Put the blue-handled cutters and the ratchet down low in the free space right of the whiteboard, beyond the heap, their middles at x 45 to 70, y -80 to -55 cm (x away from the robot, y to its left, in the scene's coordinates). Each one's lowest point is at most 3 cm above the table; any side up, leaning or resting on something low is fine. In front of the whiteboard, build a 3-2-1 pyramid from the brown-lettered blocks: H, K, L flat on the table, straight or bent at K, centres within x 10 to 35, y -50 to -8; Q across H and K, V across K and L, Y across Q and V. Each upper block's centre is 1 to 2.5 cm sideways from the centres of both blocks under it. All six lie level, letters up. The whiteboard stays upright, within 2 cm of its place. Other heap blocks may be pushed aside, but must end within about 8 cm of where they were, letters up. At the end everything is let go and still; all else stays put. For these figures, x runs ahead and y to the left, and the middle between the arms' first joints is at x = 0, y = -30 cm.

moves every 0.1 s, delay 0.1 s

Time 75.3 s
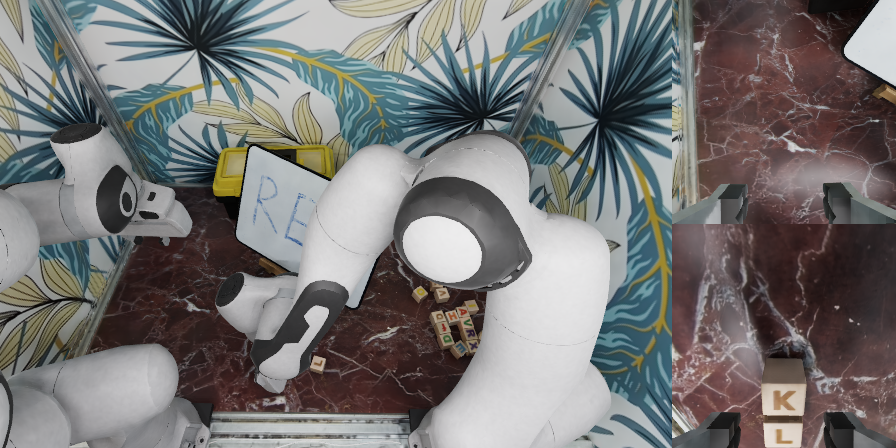C552 R486713314539591489529500596046e538573310 L405663358500600500600500497044e426561252

R535486498505544500500
R543487496507556501500
R565481504509558502500
R586474514510556502500
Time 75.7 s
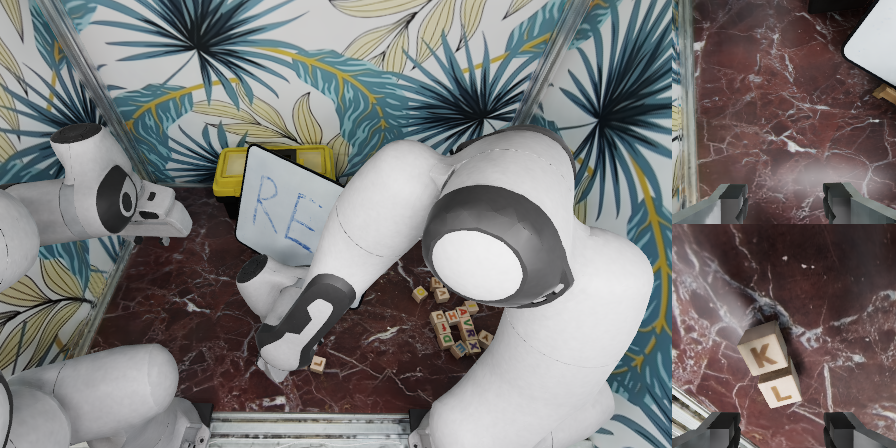C552 R494709314533591475564498577046e544567302 L405663358500600500600500497044e426561252

R600467524511542502500
R607464529512528503500
R606464530512517504500
R604465526510513504500
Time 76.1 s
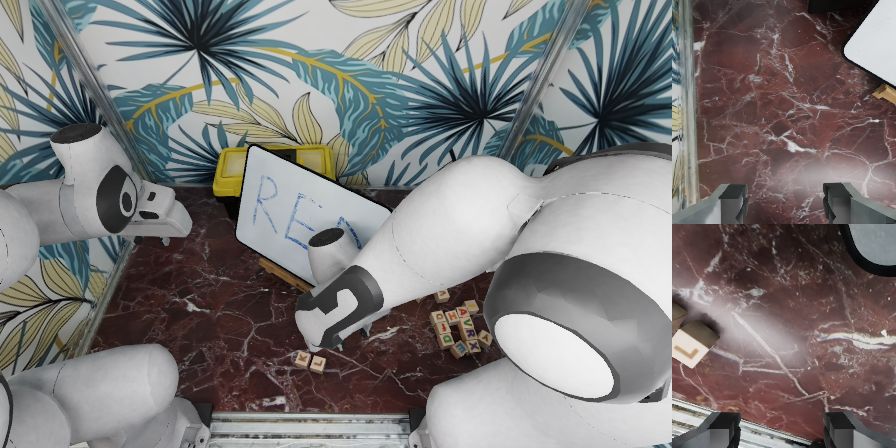C552 R519701319521592468589495545046e553559282 L405663358500600500600500497044e426561252

R597478534509511504500
R592491542507511505500
R581511556506514505500
R571527567505518505500
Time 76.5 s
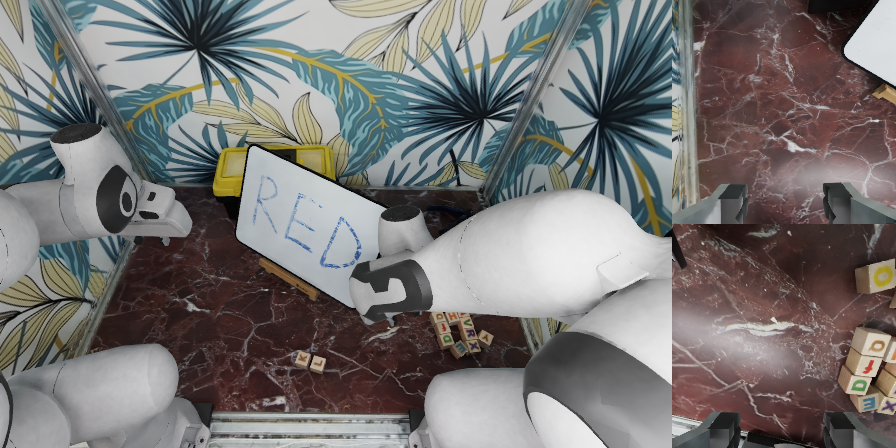C552 R548694330516595474594494534046e559558267 L405663358500600500600500497044e426561252

R559541573504524506500
R550550578503529507500
R540554579502530506500
R534554579502529505500
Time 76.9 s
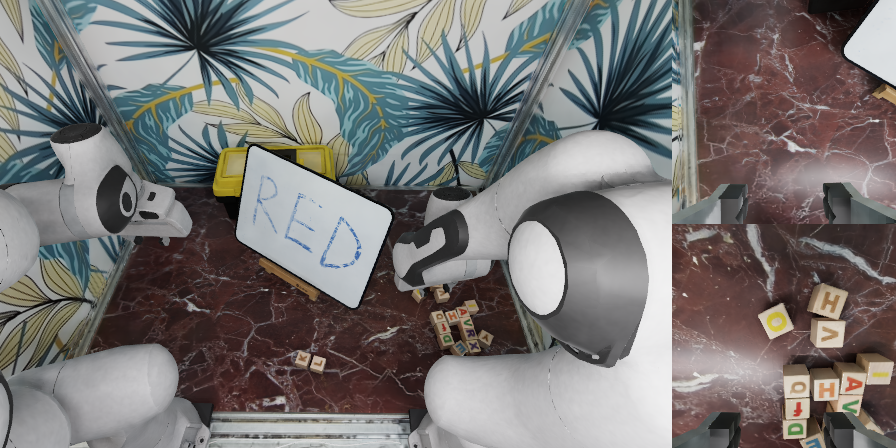C552 R567699350507597478599496514046e565559286 L405663358500600500600500497044e426561252

R523541556501523504500
R515526534501518503500
R508515517501512502500
R503508508502508501500
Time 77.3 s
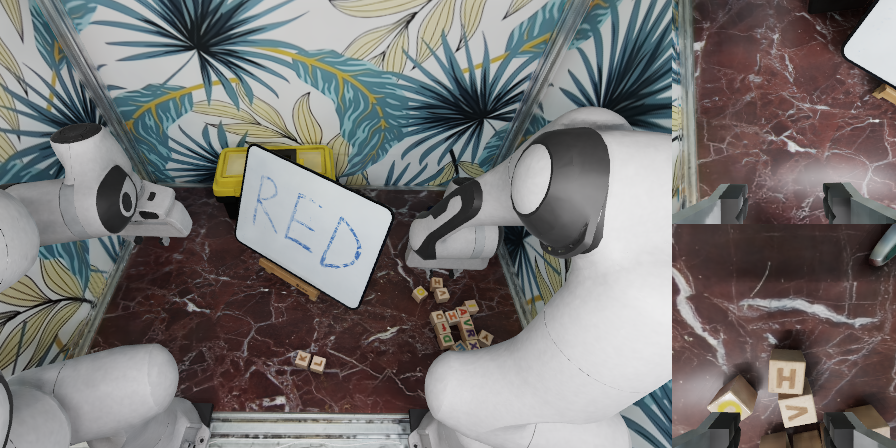C552 R575709364499597477600500495046e574565306 L405663358500600500600500497044e426561252

R501505505502506500500
R501504504502506500500
R501505504502505500500
R501505503502505501500
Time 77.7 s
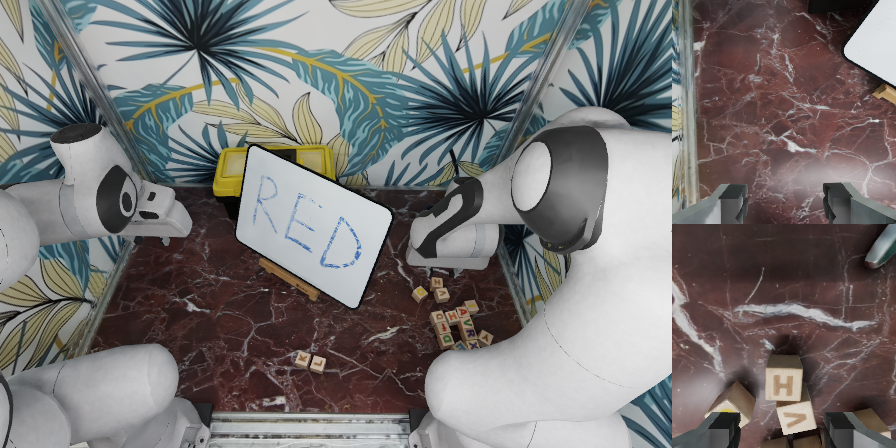C552 R575709365499597478600499493046e575566307 L405663358500600500600500497044e426561252

R501505503502504501500
R501504501501503501500
R501504500
R501502500
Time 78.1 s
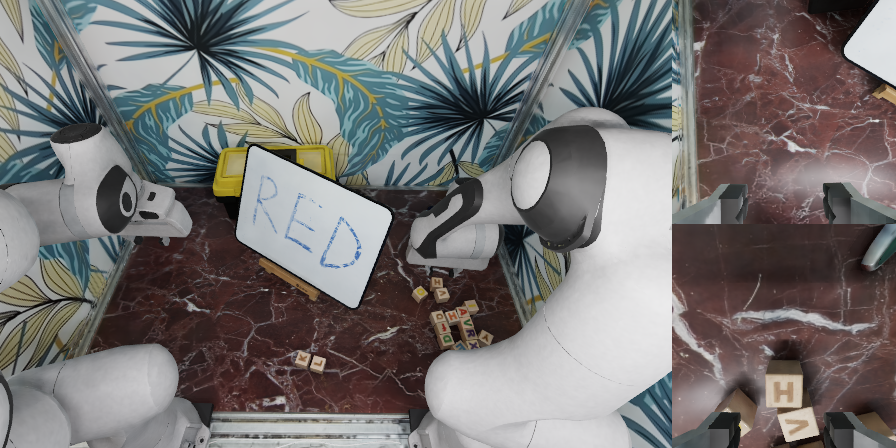C552 R575710366498598479599500489046e575566308 L405663358500600500600500497044e426561252

hold
hold
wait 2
R500511502
R499524503
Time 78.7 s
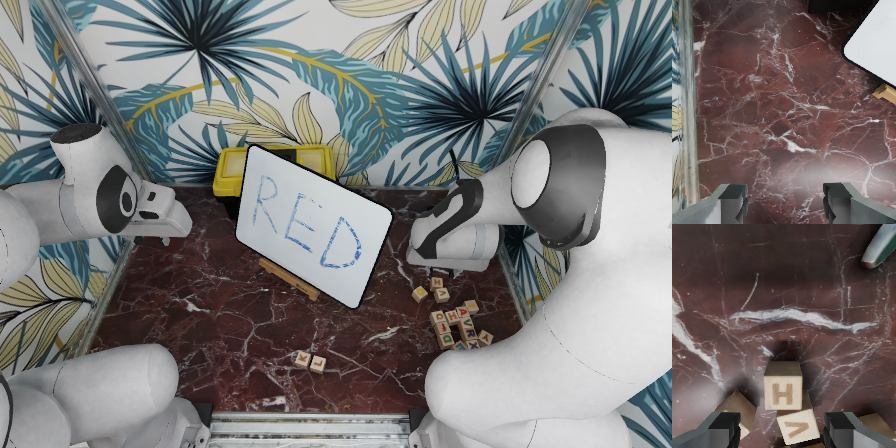C552 R576711366497598479599500488046e576567309 L405663358500600500600500497044e426561252

R499537503
R499547504
R500537501
R501523499
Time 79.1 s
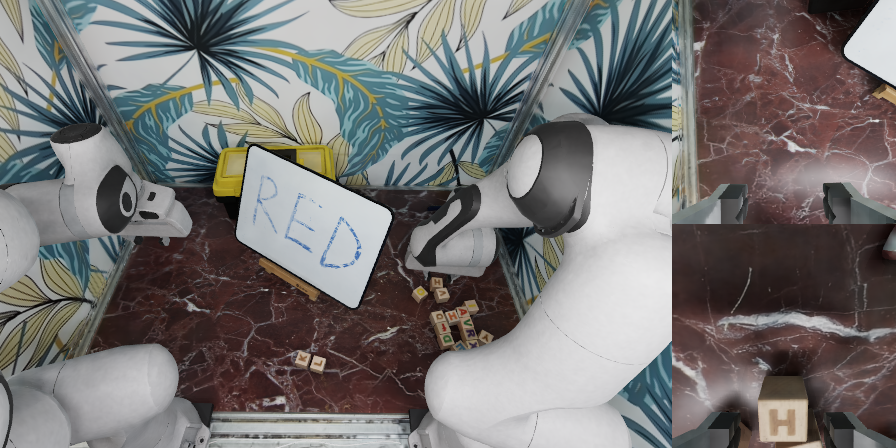C552 R576719366496598480599501488046e578570315 L405663358500600500600500497044e426561252

R501510499
R501501501
R500498502
R500498502
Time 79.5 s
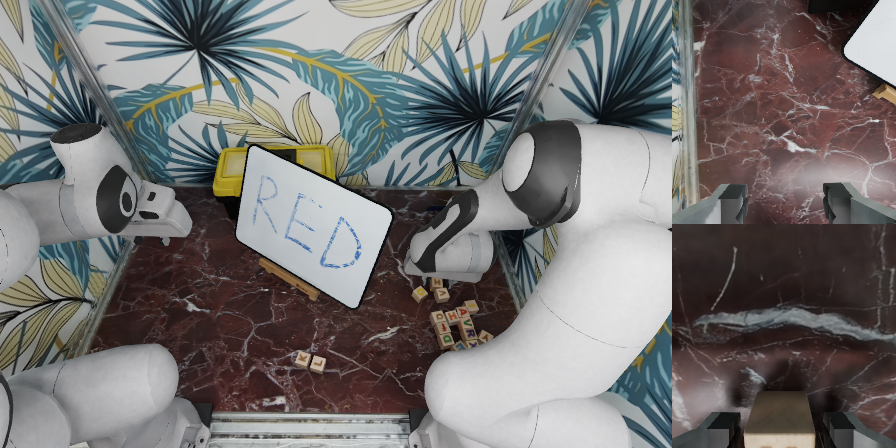C552 R576723366496598479599502487046e579574320 L405663358500600500600500497044e426561252

hold
hold
hold
hold
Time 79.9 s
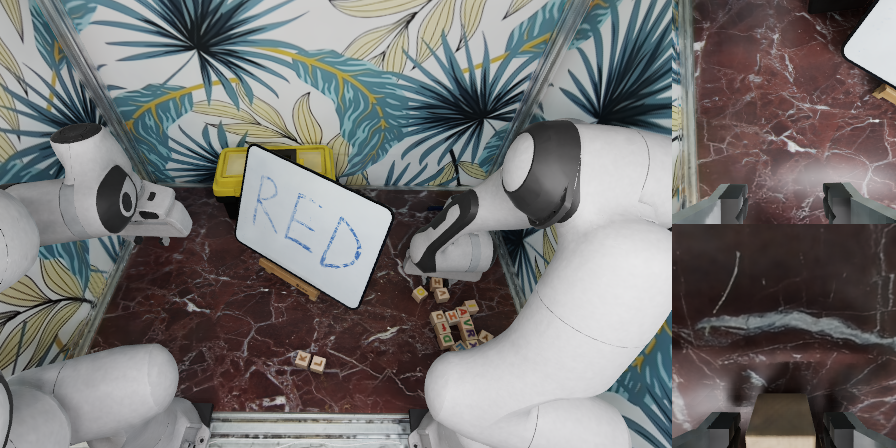C552 R576723366497598479599501488046e579574320 L405663358500600500600500497044e426561252

hold
hold
hold
hold
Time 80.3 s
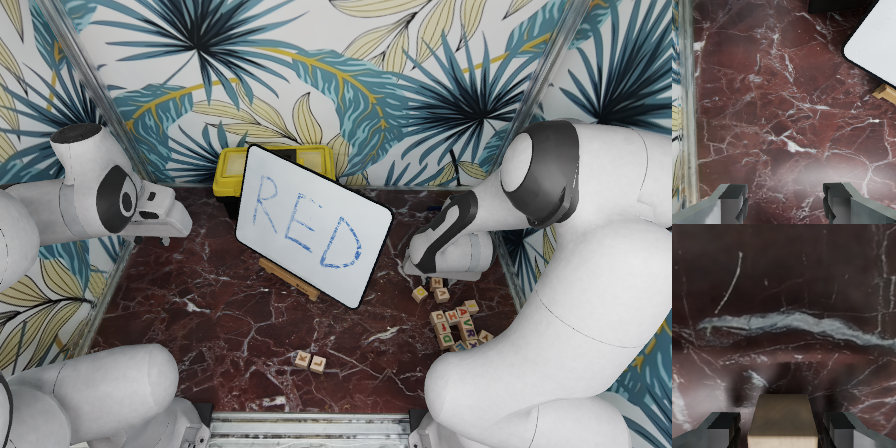C552 R576723366497598479599500489046e579574320 L405663358500600500600500497044e426561252

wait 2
R500499499500500500460
R500499499500500500460
R500499499500500500469
R500499499500500500471
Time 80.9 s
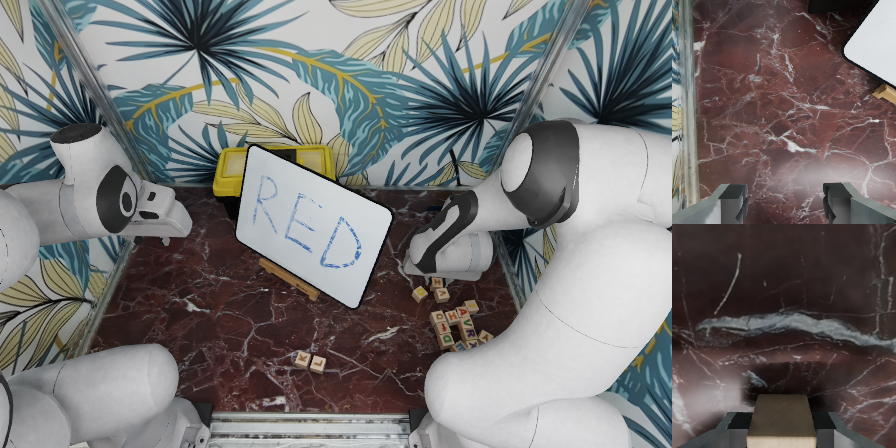C552 R576723366497598479599500489029e579574320 L405663358500600500600500497044e426561252

R500499499500500500471
R500499499500500500471
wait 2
R500499498
R500498497
R499485495
R498472493
R499452492
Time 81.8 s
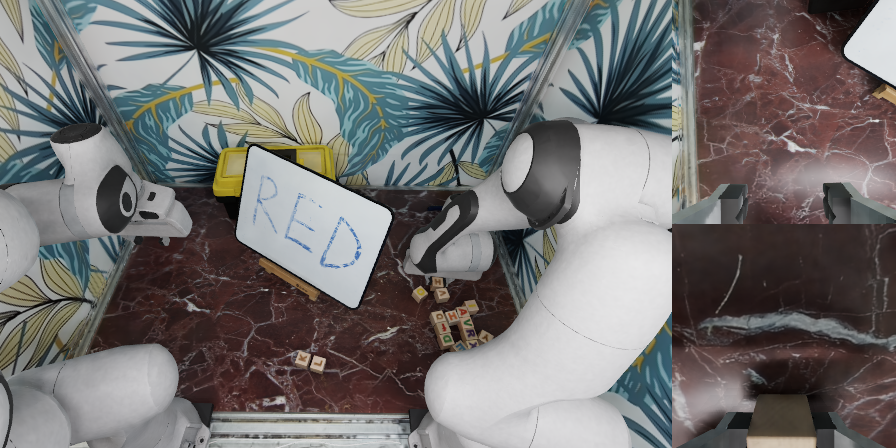C552 R576722366498598480599500489029e578572318 L405663358500600500600500497044e426561252

R499436492
R494442484498496502490
R490454475497492504490
R480459448495487506490
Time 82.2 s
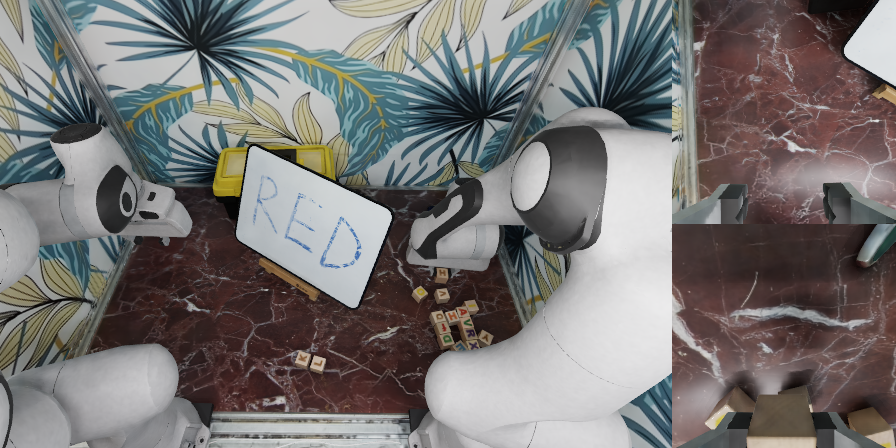C552 R575708365499598479599499489029e574565305 L405663358500600500600500497044e426561252

R472460425493484507490
R460464415493482508490
R450468414494481507490
R436479424498479505490
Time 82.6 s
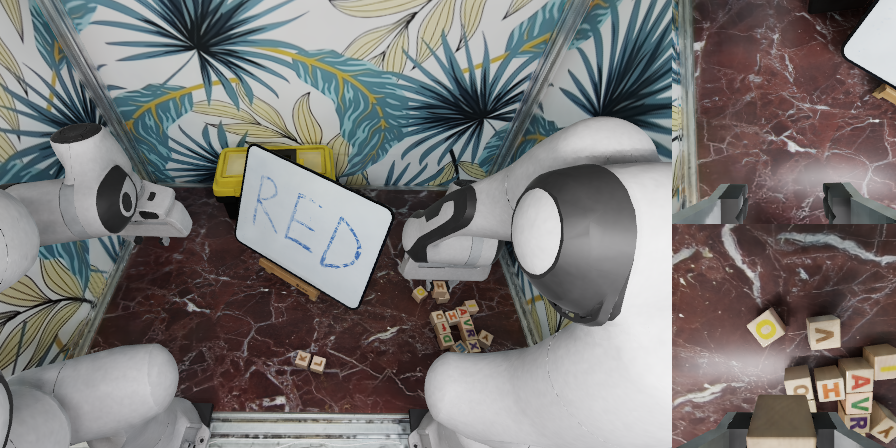C552 R566698347496595470600505502029e566559286 L405663358500600500600500497044e426561252

R427489434501477504490
R417502446503477503490
R410512455503477503490
R404520464504478503490
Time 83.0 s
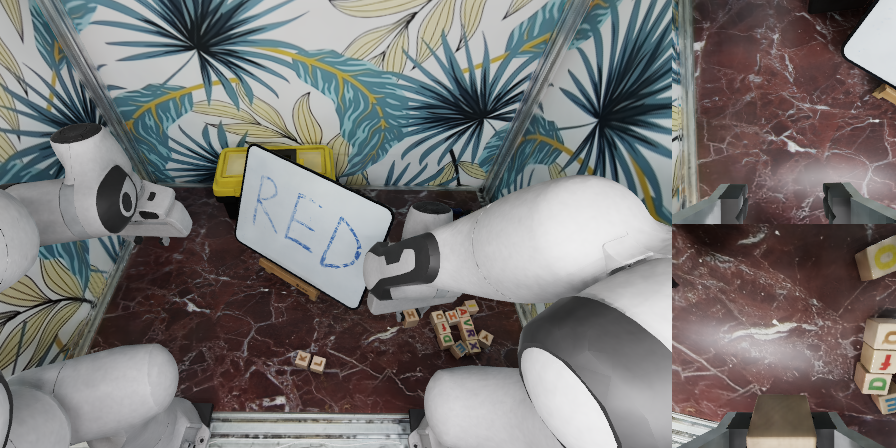C552 R543695328500595469597508524029e559558267 L405663358500600500600500497044e426561252

R399525470503480503490
R394528472502480503490
R389530474500480504490
R390532481499474503490
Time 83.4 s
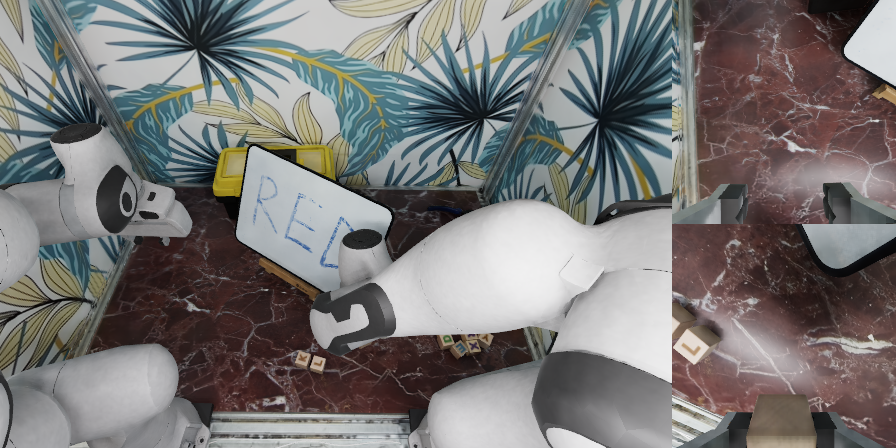C552 R517699318508597477588504547029e555559271 L405663358500600500600500497044e426561252

R393533487498469503490
R406530498498463502490
R417527506498459501490e461535583
R439525511498460500490e466533564
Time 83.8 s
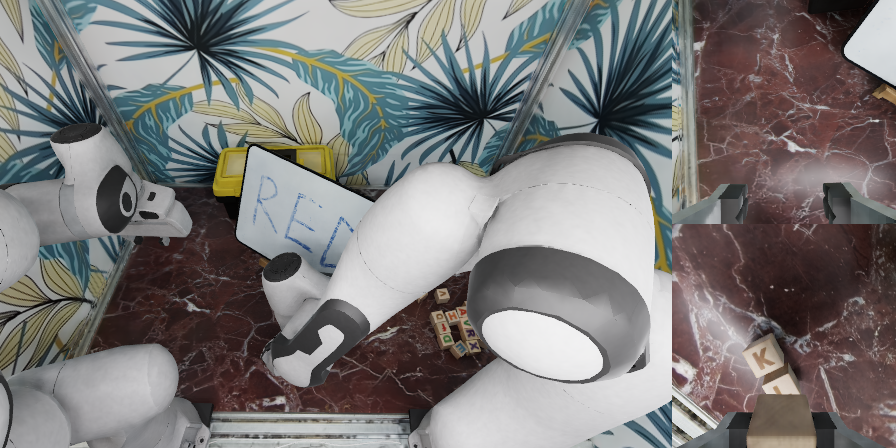C552 R489705315515598487565500576029e547562290 L405663358500600500600500497044e426561252

R456523512499461499490
R470527509498472498490
R478530505497481498490
R489538502496489498490
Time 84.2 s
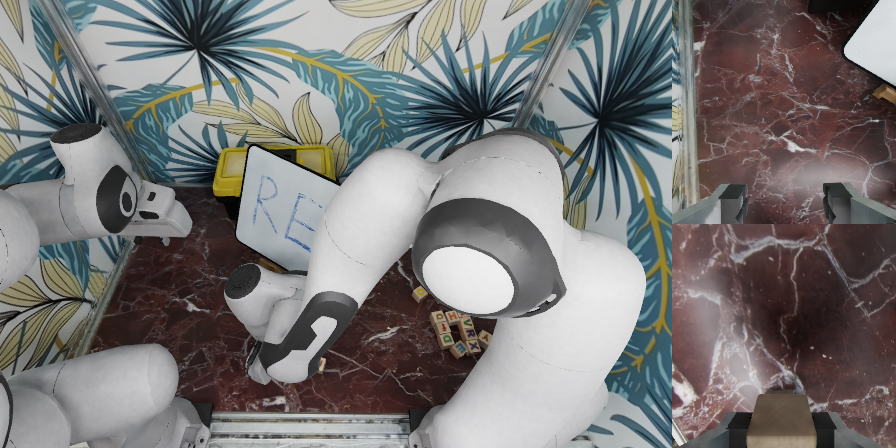C552 R478710318519598496535497594029e539569303 L405663358500600500600500497044e426561252

R496545501496494499490
R500538498496497500490
R501529494496499501490
R497518494497500501490
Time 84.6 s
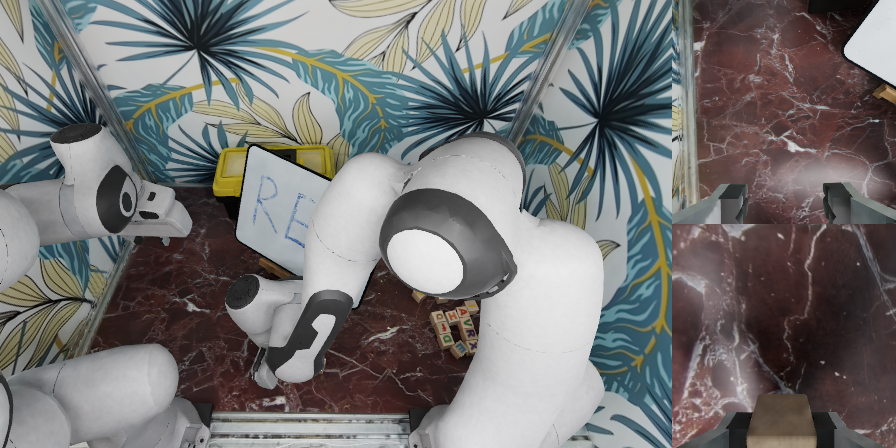C552 R479719318521598496528498596029e535574309 L405663358500600500600500497044e426561252

R494511496
R493507498
R493506498
R493506499
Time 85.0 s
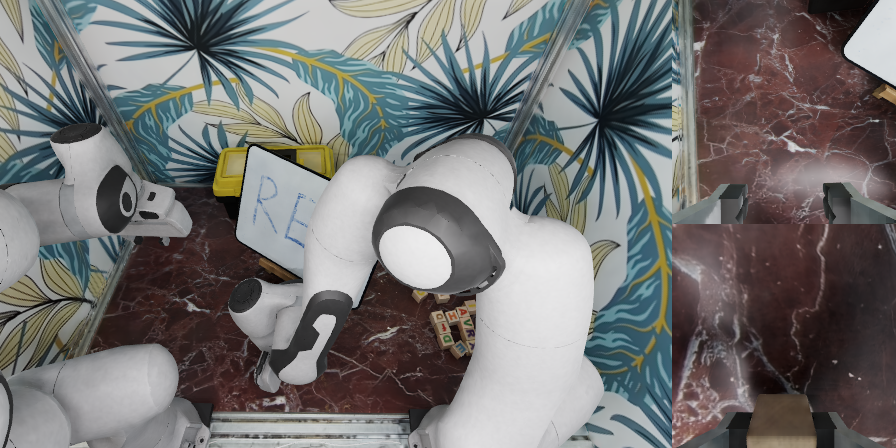C552 R479721317522598495527499596029e533575310 L405663358500600500600500497044e426561252

R493506499
R494506500
R495506500
R496504500
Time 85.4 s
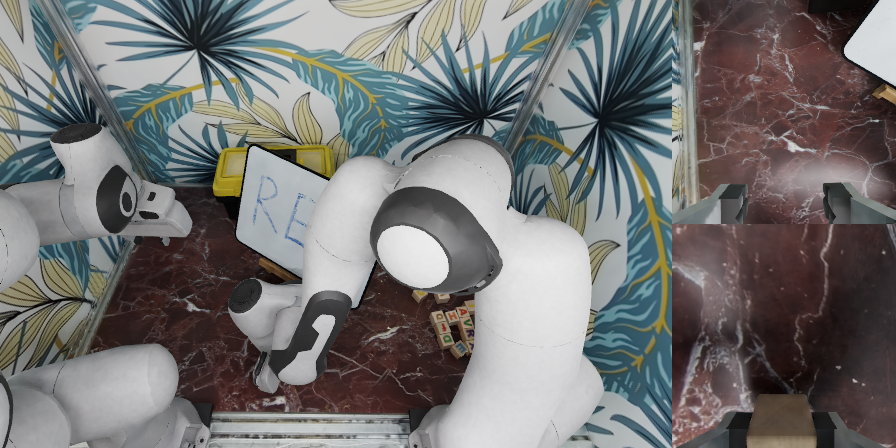C552 R478721316520598495528500596029e533576311 L405663358500600500600500497044e426561252

R498503500
hold
hold
hold
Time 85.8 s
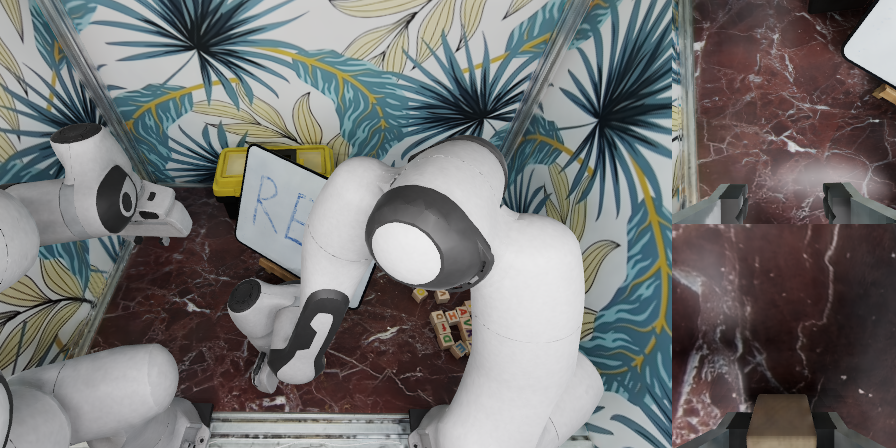C552 R478723316520598494528501596029e532577312 L405663358500600500600500497044e426561252

R500498500
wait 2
R501498500
R501498500
R501498500
R501498500
R501498500500500500518
R501498500500500500518
R501498500500500500518
R501498500
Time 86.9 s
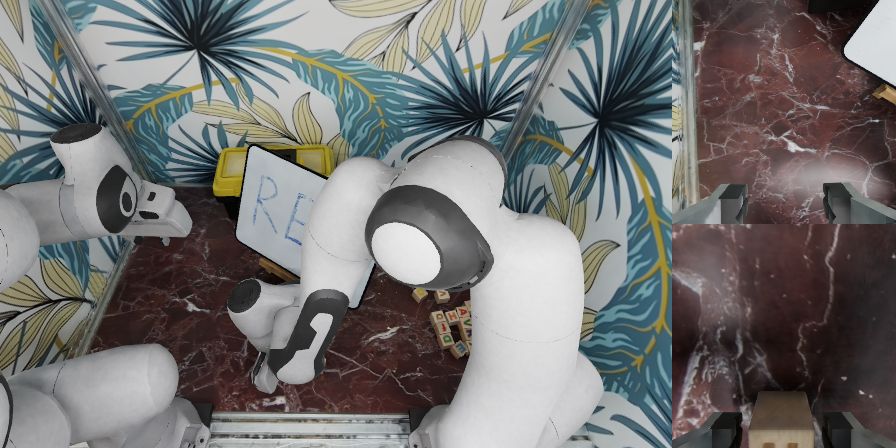C552 R477723316520598494528501596046e532577312 L405663358500600500600500497044e426561252

R501498500
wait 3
R502500499
R502500499
R502500499
hold
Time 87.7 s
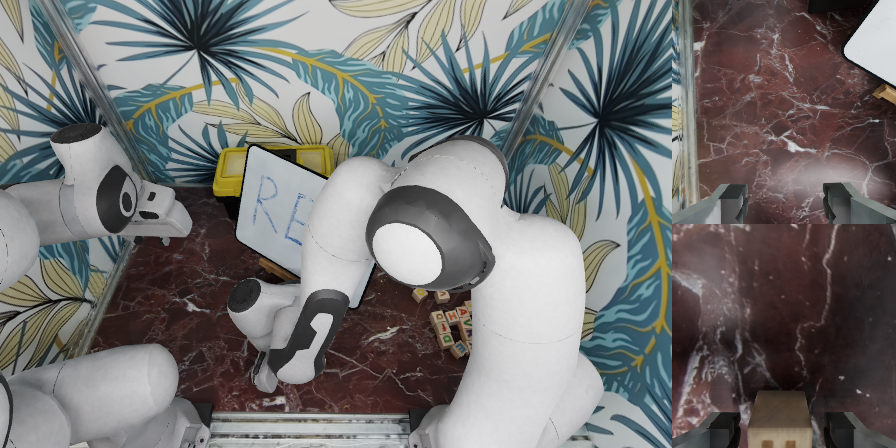C552 R477722317520598494528500596046e532577312 L405663358500600500600501497044e426561252

R503487499
R505475499
R505467499
R505463500
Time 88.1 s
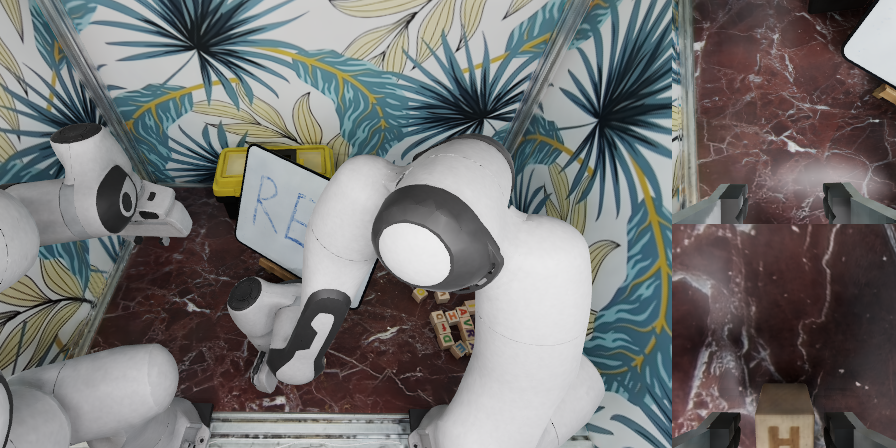C552 R478720316519598493529501596046e534575310 L405663358500600500600501497044e426561252

R514471498500496495500
R523480495499494491500
R549488487498492485500
R572492481496490481500
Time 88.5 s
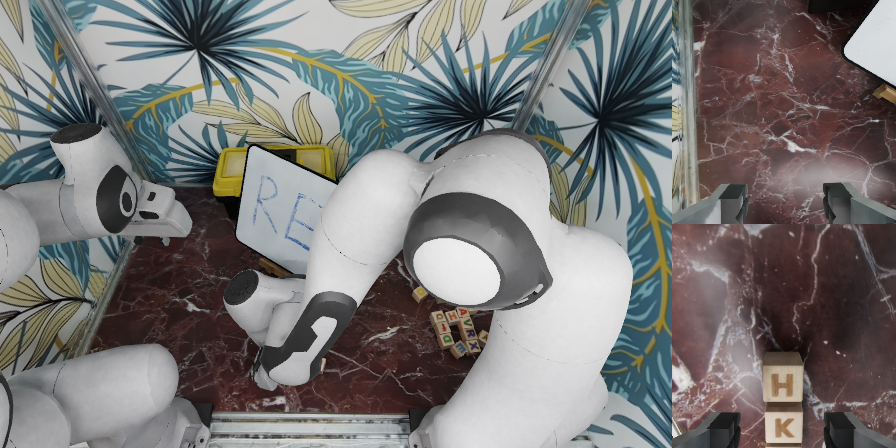C552 R483711315526596494526499596046e540569303 L405663358500600500600501497044e426561252

R584495476496489478500
R587495475496488477500
R589495482496488476500
R590495490496487476500
